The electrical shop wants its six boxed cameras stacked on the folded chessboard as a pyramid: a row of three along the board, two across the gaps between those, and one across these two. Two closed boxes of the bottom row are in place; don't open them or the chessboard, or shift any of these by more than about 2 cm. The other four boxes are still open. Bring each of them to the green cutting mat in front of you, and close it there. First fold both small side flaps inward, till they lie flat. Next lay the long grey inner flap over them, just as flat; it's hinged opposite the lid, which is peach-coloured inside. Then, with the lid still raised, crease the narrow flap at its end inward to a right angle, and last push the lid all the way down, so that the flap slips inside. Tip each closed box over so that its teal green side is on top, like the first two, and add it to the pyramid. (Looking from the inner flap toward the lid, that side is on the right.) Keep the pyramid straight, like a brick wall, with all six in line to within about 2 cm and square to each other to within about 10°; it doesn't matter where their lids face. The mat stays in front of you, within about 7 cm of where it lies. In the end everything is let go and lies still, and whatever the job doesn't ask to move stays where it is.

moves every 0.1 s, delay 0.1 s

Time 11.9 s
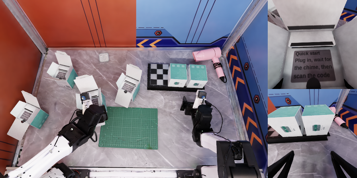C564 R582719348508543590599505489094 L458700328501567575598484513081

L516508470499498499500
L518509477500498499500
L524509481500499499500
L516509488
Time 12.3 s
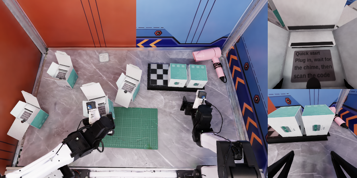C564 R582719348508543590599505489094 L468699320508565576597478509081

L519511493500497502500
L522510497501497501500
L526511498502498501500
L519509499
